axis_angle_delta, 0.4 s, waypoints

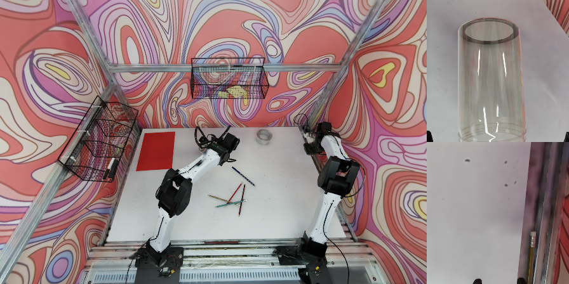R 511 -501 55, 32 -17 -93, 9 -97 21, 25. L 468 61 129, 65 19 -74, 65 -64 41, 92. Camera -84 69 904, 62 0 -78, -1 -100 -1

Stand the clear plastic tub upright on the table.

right position: -0.4 -1.9 -1.2; rotation: -0.24 0.78 -0.57 5.7; gripper: 2.6
left position: -0.3 -0.1 -0.6; rotation: 0.36 0.88 0.30 2.1
